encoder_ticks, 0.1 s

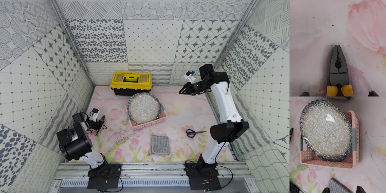R joints 3 105 124 -85 -33 0, 387 -189 307, 30 57 -77, 26 -82 -51, 30. L joints 34 93 39 -5 35 44, 328 412 30, 66 -24 -71, -33 -94 2, 60. Camera -117 60 882, 63 -1 -77, -1 -100 1
2076,3240,3457,1075,1673,2050,30,2434,3102,2489,1987,2444,2548,60

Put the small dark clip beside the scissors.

2076,3240,3457,1075,1673,2050,30,2427,3109,2473,2009,2420,2538,60
